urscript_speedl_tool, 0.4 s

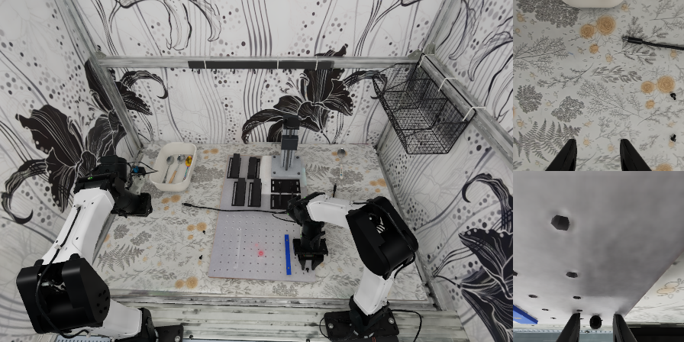R 154 841 309, 0 92 -39, 100 0 -1, 25. L -371 693 437, 2 94 34, 100 0 -5, 38. Camera 869, -1 76 65, 100 2 0

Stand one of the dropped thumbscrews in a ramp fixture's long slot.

speedl(in_tool([0.000, -0.002, 0.000, 0.00, 0.00, -0.01]), a=5) # right
rq_move(207) # right
speedl(in_tool([0.000, 0.000, 0.000, 0.00, 0.00, 0.00]), a=5) # left
rq_move(148) # left
